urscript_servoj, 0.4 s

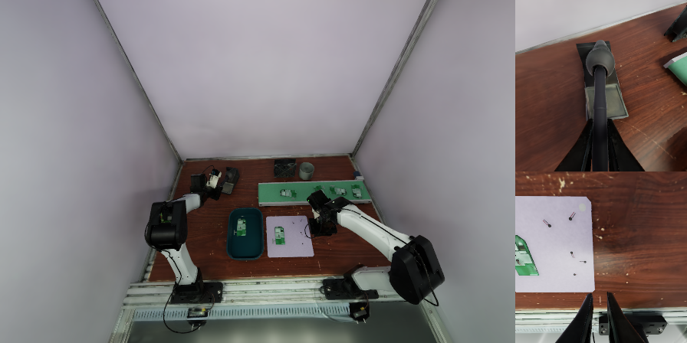R joints 26 78 52 -59 2 26, 203 -210 87, 4 0 -100, 0 -100 0, 16. L joints 2 107 59 6 20 18, 475 262 70, 68 -32 -66, -43 -90 0, 16. Camera -106 35 898, 64 1 -77, -2 -100 -3
servoj([0.4540, 1.3555, 0.9112, -1.0310, 0.0307, 0.4503]) # right
rq_move(208) # right
servoj([0.0380, 1.8739, 1.0290, 0.0969, 0.3427, 0.3195]) # left
rq_move(208) # left

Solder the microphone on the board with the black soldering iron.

rq_move(205) # right
servoj([0.0768, 1.7366, 0.9560, -0.0208, 0.3553, 0.3638]) # left
rq_move(255) # left
